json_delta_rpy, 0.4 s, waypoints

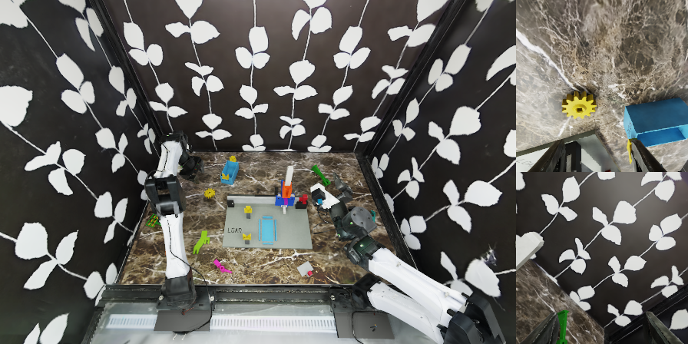R 311 -176 304, 98 20 10, 6 -67 74, 69. L 483 335 107, 9 -28 -96, 95 -25 16, 55. Camera -124 59 883, 63 0 -77, 1 -100 1

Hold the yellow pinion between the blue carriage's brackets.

{"right": {"position": {"x": 0.0, "y": 0.0, "z": 0.2}, "rotation": {"roll": 0.1, "pitch": -0.1, "yaw": 0.0}}, "left": {"position": {"x": -23.7, "y": 3.7, "z": -31.3}, "rotation": {"roll": 1.3, "pitch": 8.8, "yaw": 3.7}, "grip": 0.59}}
